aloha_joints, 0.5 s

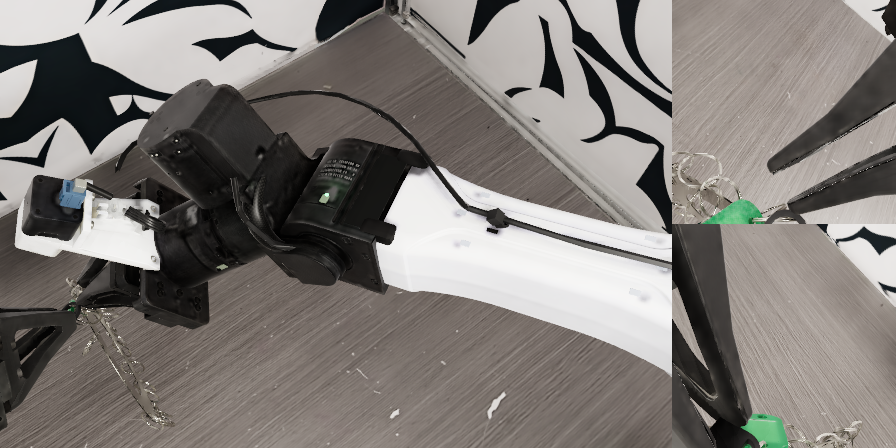R joints 27 107 97 -26 -28 -19, 433 16 265, 42 74 -52, 88 -48 2, 13. L joints -15 109 106 -48 45 14, 422 58 269, 21 -80 -57, -77 -49 40, 17. Camera 136 -4 753, 41 -30 -86, -59 -81 0
[-0.266, 1.907, 1.851, -0.834, 0.778, 0.241, 0.18, 0.473, 1.867, 1.688, -0.447, -0.493, -0.339, 0.14]

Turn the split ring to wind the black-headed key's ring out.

[-0.282, 1.905, 1.850, -0.807, 0.756, 0.236, 0.10, 0.477, 1.886, 1.695, -0.533, -0.488, -0.361, 0.14]
